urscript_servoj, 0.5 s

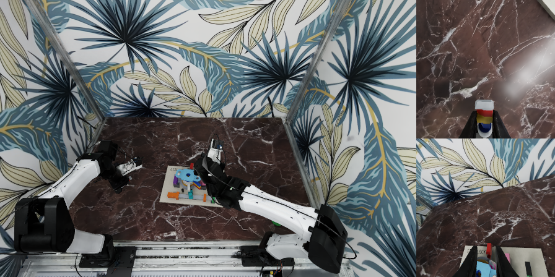R joints 54 73 53 -7 40 39, 308 -65 248, 91 18 -37, 5 -94 -34, 22. L joints 0 83 56 -52 5 50, 279 291 83, 17 -9 -98, -77 -64 -8, 17. Camera -113 -65 890, 62 -1 -79, -1 -100 1
servoj([0.9471, 1.2674, 0.9190, -0.1254, 0.7009, 0.6737]) # right
rq_move(194) # right
servoj([-0.0003, 1.4468, 0.9765, -0.9107, 0.0826, 0.8702]) # left
rq_move(209) # left

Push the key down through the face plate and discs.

servoj([1.1353, 1.3681, 0.6846, 0.4110, 0.9253, 0.8556]) # right
rq_move(160) # right
servoj([-0.0591, 1.5289, 1.0901, -0.8723, 0.2483, 0.5086]) # left
rq_move(251) # left
